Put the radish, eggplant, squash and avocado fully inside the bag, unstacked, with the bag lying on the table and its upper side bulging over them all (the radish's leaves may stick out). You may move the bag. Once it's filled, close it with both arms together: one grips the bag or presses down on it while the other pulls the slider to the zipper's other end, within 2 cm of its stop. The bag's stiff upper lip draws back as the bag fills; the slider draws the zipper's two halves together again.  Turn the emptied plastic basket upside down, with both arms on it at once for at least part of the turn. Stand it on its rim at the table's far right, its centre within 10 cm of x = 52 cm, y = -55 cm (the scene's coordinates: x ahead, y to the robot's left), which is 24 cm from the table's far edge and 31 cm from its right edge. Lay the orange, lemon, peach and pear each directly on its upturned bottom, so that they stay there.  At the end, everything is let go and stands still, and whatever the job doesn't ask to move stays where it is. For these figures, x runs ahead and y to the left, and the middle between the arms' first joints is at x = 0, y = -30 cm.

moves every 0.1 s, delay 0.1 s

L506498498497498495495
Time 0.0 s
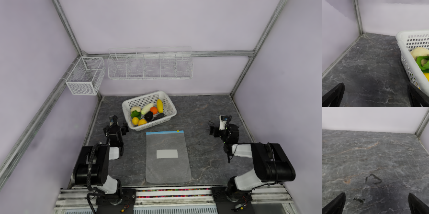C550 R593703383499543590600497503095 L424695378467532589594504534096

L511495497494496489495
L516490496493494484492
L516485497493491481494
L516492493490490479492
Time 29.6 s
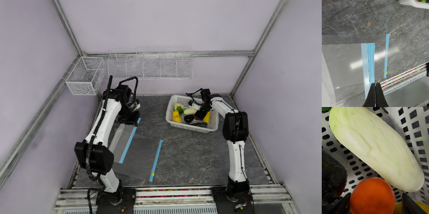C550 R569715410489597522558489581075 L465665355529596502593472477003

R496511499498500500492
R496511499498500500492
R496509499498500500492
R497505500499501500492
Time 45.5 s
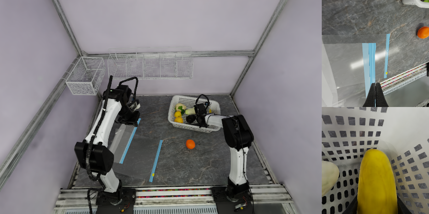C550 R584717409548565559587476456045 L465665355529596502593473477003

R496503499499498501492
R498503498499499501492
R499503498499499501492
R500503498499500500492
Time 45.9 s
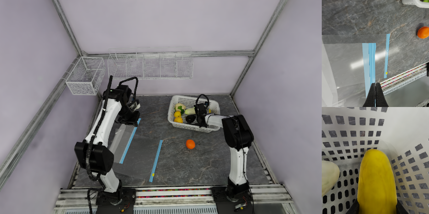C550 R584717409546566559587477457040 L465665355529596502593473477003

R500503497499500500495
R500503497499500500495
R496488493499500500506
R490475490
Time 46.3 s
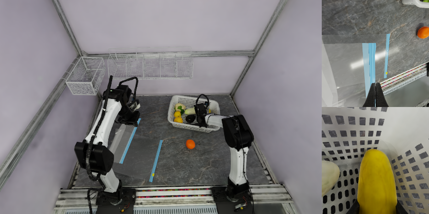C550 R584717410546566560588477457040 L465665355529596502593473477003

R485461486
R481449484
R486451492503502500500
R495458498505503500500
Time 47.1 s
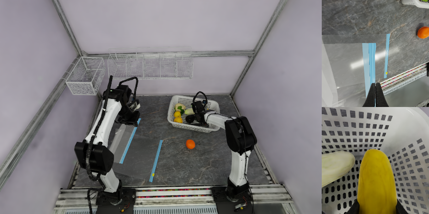C550 R578710404544570556589475462040 L465665355529596502593473477003

R503478503506503499500
R503480503505503498500
R503486502504502498500
R502494501
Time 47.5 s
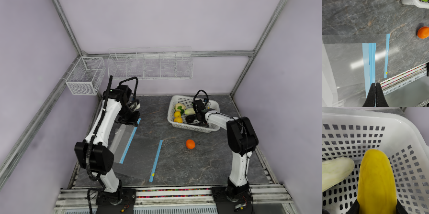C550 R578705405545568558588477459040 L465665355529596502593473477003

hold
R499503499
R499504499
R499504499
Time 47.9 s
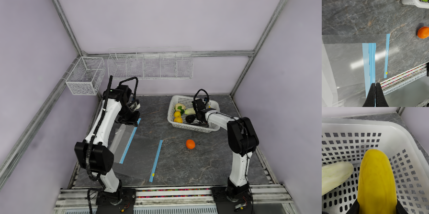C550 R579703406546566559587477457040 L465665355529596502593473477003

R500504499
R500504499
R500504499
R500504499
R500504499
R500503499
R483491488499492500500
R466479477499484501500
R451466469499477502500
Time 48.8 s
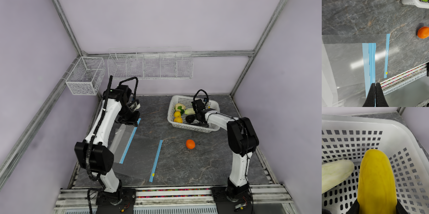C550 R576703402545567560589475462040 L465665355529596502593473477003

R443455469501473503500
R444456469500472503500
R447465466497472502500
R448471464495472500500
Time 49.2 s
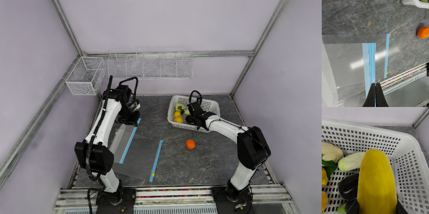C550 R557686392524564573597480486040 L465665355529596502593473477003

R448473463494471500500
R448472462494471500500
R448469462495471500500
R451472467496473501500
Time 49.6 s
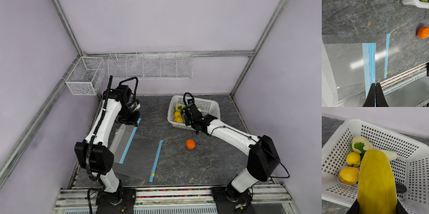C550 R543679382506566574597479510040 L465665355529596502593473477003

R454474472498476502500
R460478476499478502500
R460486476499479502500
R458489476500478502500
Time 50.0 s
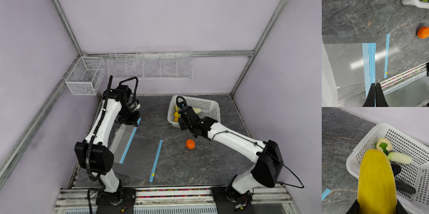C550 R531674372490568573592480532040 L465665355529596502593473477003

R459491477501479503500
R459497478502480504500
R458503479503480505500
R458510478502479505500
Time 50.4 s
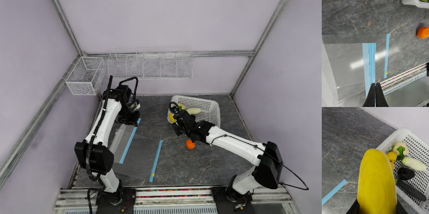C550 R520674364477568569585479549040 L465665355529596502593473477003

R457513478503479505500
R456513480503479505500
R454514480504479506500
R463509487503484505500
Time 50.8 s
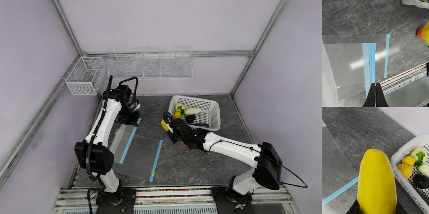C550 R510679356464567565575479563040 L465665355529596502593473477003

R463514486502484504500
R461518485502483504500
R456523480502481504500
R464519484502484503500
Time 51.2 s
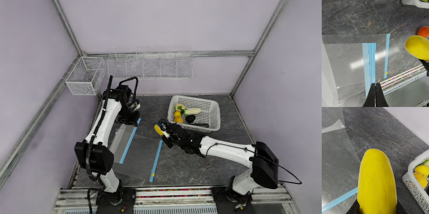C550 R501683351454565561566479572040 L465665355529596502593473477003

R463517484502484504500
R462515483502483505500
R457518479503480505500
R465517482502483504500
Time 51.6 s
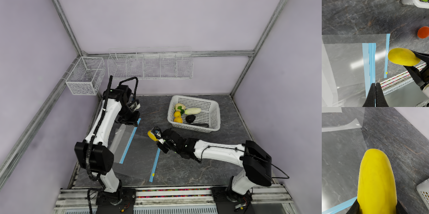C550 R493689346445563555556479580040 L465665355529596502593473477003

R464517482502483504500
R462516482502483504500
R456519479502481504500
R463514482502484504500
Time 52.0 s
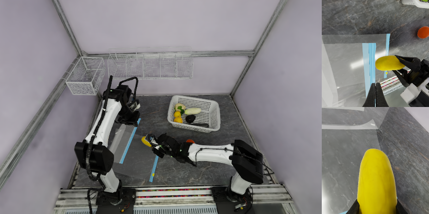C550 R485696341439563548545477587040 L465665355529596502593473477003

R460511487502486505500
R454506492502487507500
R449507494502487507500
R446509498502489507500
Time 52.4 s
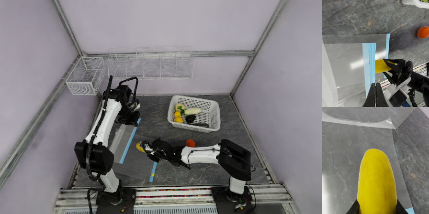C550 R475705337434563541534476591040 L465665355529596502593473477003

R447510501502491506500
R447508505501493506500
R447507506501495506500
R449505506500495505500
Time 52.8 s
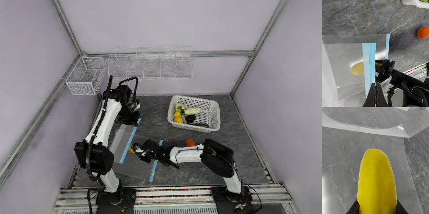C550 R461710338431561539531476592040 L465665355529596502593473477003

R459504504500496504500
R466505503499496503500
R472507502499496501500
R473508501499496501500
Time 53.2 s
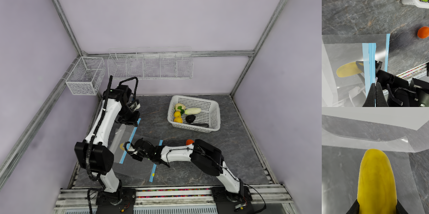C550 R451711340429559539531476592040 L465665355529596502593473477003

R476509500498496500500
R481508498498496500500
R485510497498496500500
R489512496498496500500
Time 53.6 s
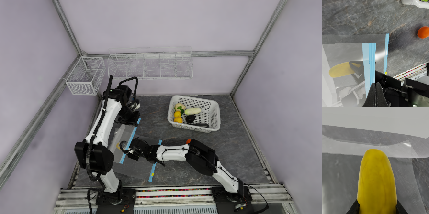C550 R446712342429559539530476592040 L465665355529596502593473477003

R489513496498496500500
R489514496499496501500
R488513496499497501500
R488511497499497502500
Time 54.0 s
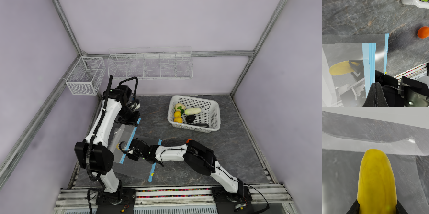C550 R445715342430560538530476592040 L465665355529596502593473477003

R488505497499497503500
R489501498499497503500
R489498499500497504500
R489498499500497504500
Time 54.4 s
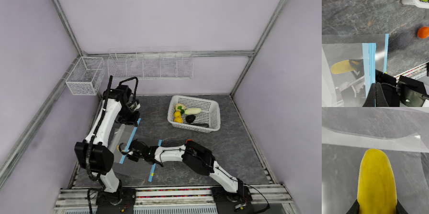C550 R445718341430561538529476593040 L465665355529596502593473477003

R489499499500497504500
R490499499500497503500
R493499499500498502500
R496499498
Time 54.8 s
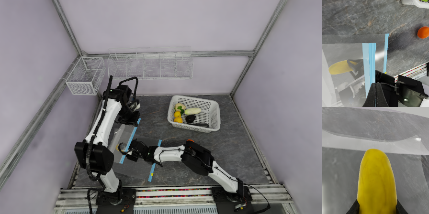C550 R443718341429560537529476593040 L465665355529596502593473477003

R498499499
hold
hold
hold
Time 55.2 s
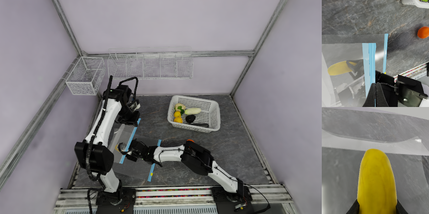C550 R443718341428559536528477593040 L465665355529596502593473477003

hold
R501500500500500500519
R501500500500500500519
R501500500500500500511
